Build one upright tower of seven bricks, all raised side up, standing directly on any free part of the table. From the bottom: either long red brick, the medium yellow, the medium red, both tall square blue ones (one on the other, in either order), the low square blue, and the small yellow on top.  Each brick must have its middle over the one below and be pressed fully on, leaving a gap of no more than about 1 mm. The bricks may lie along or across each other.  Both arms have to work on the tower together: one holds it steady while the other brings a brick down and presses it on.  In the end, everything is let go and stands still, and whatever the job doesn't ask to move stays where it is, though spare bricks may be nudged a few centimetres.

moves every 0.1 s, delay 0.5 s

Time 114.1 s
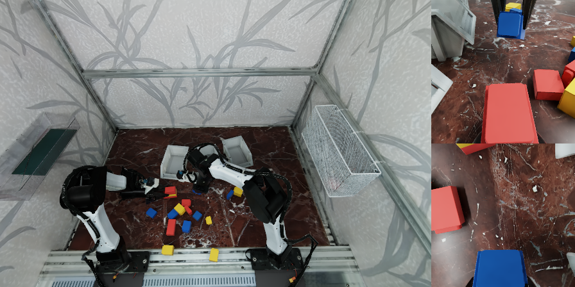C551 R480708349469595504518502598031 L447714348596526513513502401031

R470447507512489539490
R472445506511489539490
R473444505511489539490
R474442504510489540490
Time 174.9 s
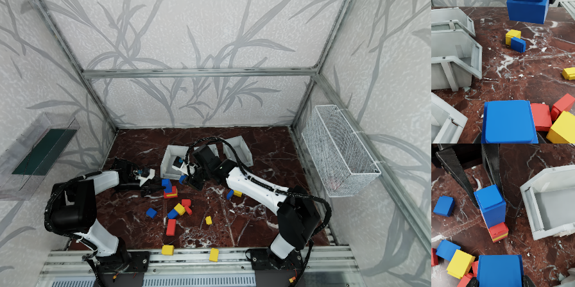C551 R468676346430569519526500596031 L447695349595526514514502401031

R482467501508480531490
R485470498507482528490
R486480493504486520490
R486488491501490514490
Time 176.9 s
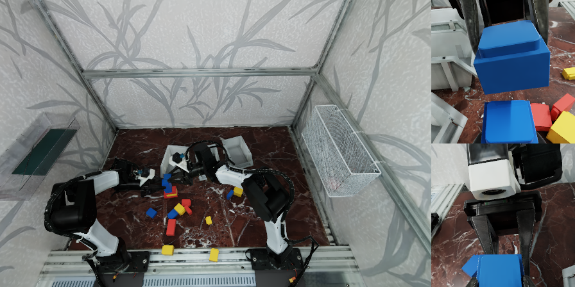C551 R451679348406529484488516598030 L447695349595526514514502401031

R493485502504500505490
R494487501504500505490
R495489501504500504490
R497492502504500503490
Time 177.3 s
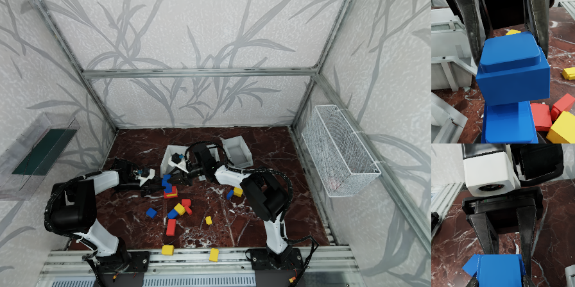C551 R451680348406530484489517598030 L447695349595526514514502401031

R499494502503501502490
R500497501
hold
hold
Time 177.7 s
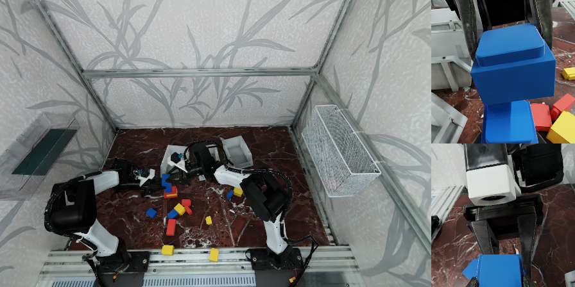C551 R450678348405528484488516598030 L447695349595526514514502401031

hold
R501501498
R501501498
R501501498
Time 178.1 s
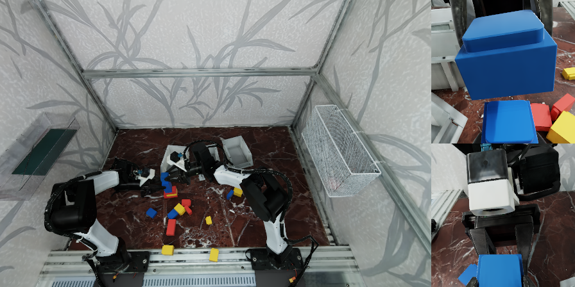C551 R449676349405526485488513598030 L447695349595526514514502401031

R501501499
R502501499
R502501499
R501501499
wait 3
R499504500499499499490
R497508500498499498490
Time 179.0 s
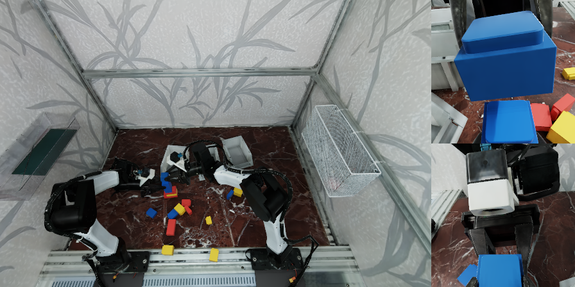C551 R449677348405526485488513599030 L447695349595526514514502401031

R496512501498499498490
R495514502498499498490
R494515502498499498490
R494516502498499498490
R495514503
R495511503
R495510503499499499490
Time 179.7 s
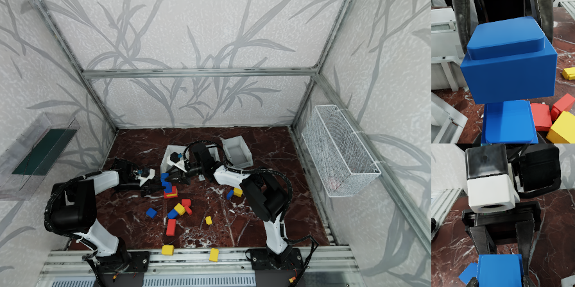C551 R449677348405527485489514598030 L447695349595526514514502401031

R496509503
R496509503
R496508503
R496509503
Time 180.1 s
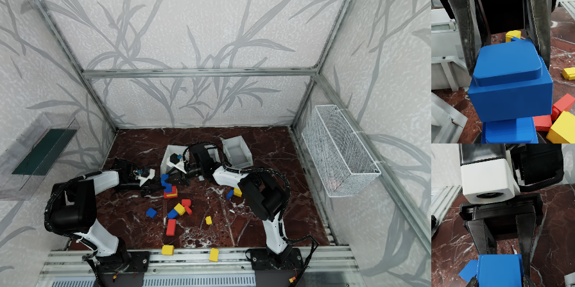C551 R448680348405528484488516598030 L447695349595526514514502401031

R496509503499499499490
R496509503
R496508503
R496508503
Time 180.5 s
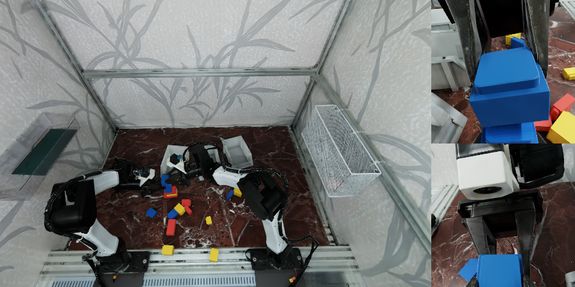C551 R448681348405528484489516598030 L447695349595526514514502401031

R496508503
R496508503
R497506502
R498501501
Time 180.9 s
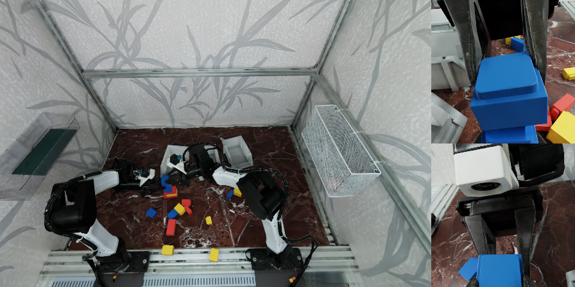C551 R448682348406529484489517598030 L447695349595526514514502401031

hold
hold
hold
hold
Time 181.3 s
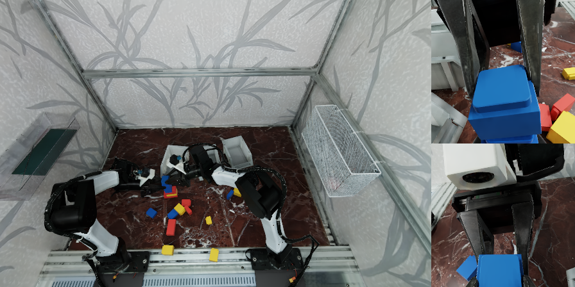C551 R448684349406529484489518598030 L447695349595526514514502401031

R501505497498500499490
R502510494496499497490
R503514493495499496490
R504517491494499496490
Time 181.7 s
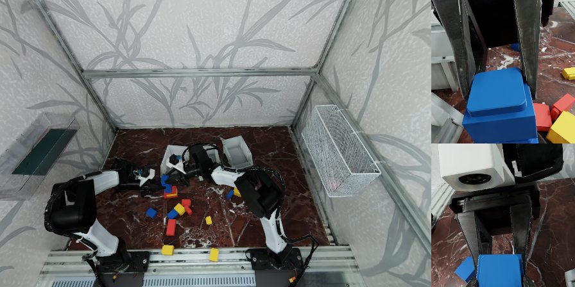C551 R447684349406529484488517598031 L447695349595526514514502401031

R504517490493499496490
R504517489493499496490
R504518484492497495490
R505519479491496495490
R504518479491496495490
R504517479492496496490
R502516479491495496490
R501516478492495496490
R501516478491495496490
R501516478491495495490
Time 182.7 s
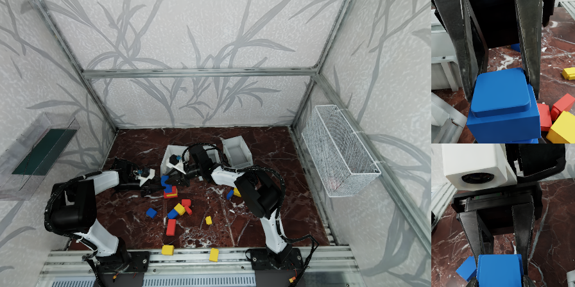C551 R447684349406529483488517598031 L447695349595526514514502401031

R502516478491495495490
R502516479491495495490
R502518484494497494490
R502521489497499492490
